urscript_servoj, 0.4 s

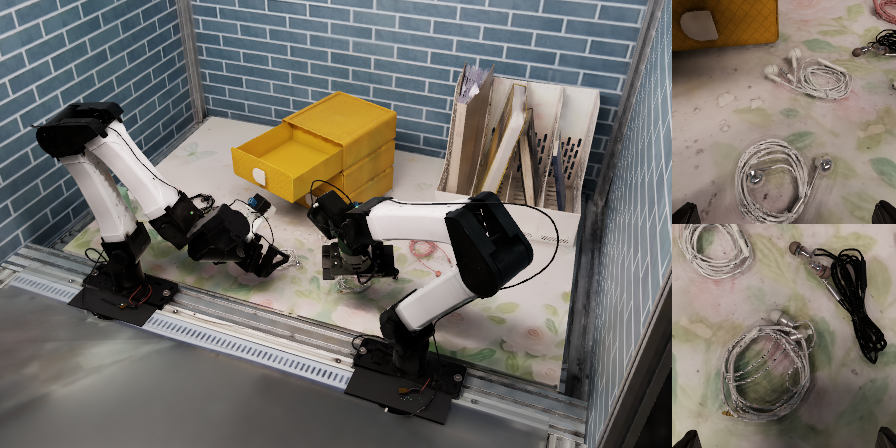R joints 67 55 29 -42 27 40, 149 -153 72, 54 12 -83, 33 -94 7, 89. L joints -82 75 19 10 -45 -37, 157 53 62, 77 -38 -51, -44 -90 0, 89. Camera -777 -466 919, 75 29 -60, 36 -93 0
servoj([1.1633, 0.9608, 0.5115, -0.7333, 0.4667, 0.7022]) # right
rq_move(2) # right
servoj([-1.4352, 1.3168, 0.3321, 0.1827, -0.7926, -0.6381]) # left
rq_move(3) # left

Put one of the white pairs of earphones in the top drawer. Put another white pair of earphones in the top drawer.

servoj([1.2112, 0.9493, 0.4816, -0.6340, 0.5411, 0.7914]) # right
rq_move(1) # right
rq_move(0) # left
